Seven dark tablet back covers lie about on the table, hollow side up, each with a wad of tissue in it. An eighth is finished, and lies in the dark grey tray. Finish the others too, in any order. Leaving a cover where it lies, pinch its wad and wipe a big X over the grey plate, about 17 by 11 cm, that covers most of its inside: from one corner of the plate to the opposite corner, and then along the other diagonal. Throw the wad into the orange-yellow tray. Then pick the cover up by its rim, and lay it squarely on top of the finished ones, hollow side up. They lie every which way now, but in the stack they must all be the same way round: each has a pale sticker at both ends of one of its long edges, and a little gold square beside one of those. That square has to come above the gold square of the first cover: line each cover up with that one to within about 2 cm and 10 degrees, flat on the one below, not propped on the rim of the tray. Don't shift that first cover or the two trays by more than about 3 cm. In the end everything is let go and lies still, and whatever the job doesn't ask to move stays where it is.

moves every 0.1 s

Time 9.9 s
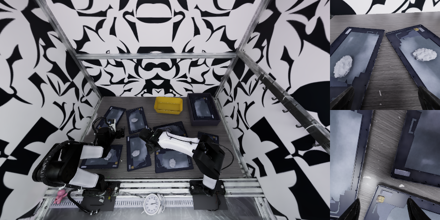C552 R485689317495596526587492549069 L411689355502548588600501497095

R485495511499494504500
R486495510499495504500
R487495510499495503500
R486494511499495504500
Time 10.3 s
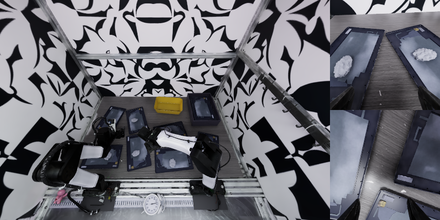C552 R482689318493597525585492552069 L411689355502548588600501497095

R488494509499496504500
R492494507499498503500
R493495505499498503500
R493495505499499503500
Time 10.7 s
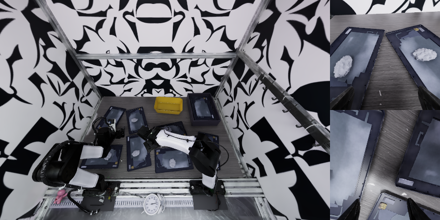C552 R482689319493596525584492554069 L411689355502548588600501497095

R494495505499499503500
R494495505499499503500
R495495504499499503500
R497497502
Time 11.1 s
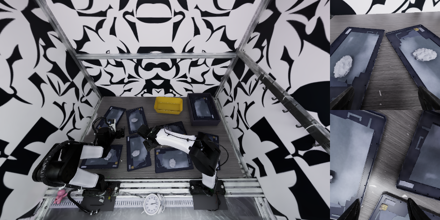C552 R480688320491596525584494554069 L411689355502548588600501497095

R498499500
hold
hold
hold
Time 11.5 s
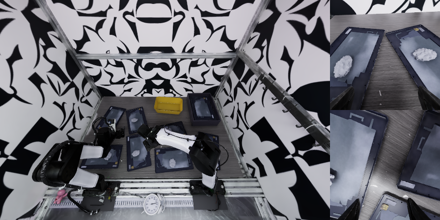C552 R480688320490597524584495555069 L411689355502548588600501497095

hold
R512499491501505500495
R524499482501510501495
R533499475502514501500
R538492473504517502493
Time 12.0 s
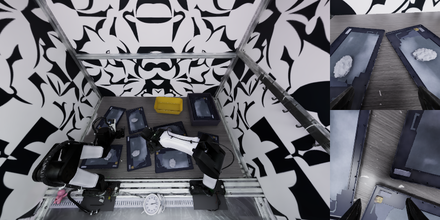C552 R488690315494597523588494548064 L411689355502548588600501497095

R533487474507518504493
R531489474507518504500
R534493474506519503500
R536495475506519502500
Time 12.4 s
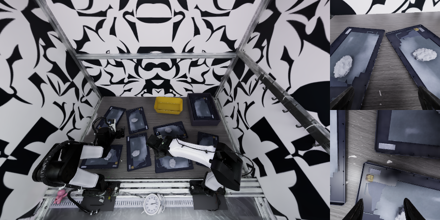C552 R497687306495596527594495534059 L411689355502548588600501497095

R535497476506518501500
R527497483505514500500
R525499485504513500500
R525502487504512499500
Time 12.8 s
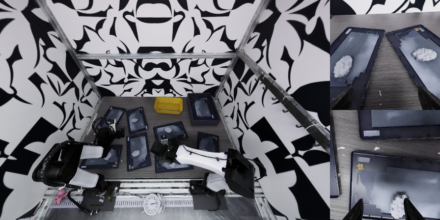C552 R503686301496595531597497522059 L411689355502548588600501497095

R527503485503511498500
R524502487503509498500
R521502490504508498500
R520502492504507498500
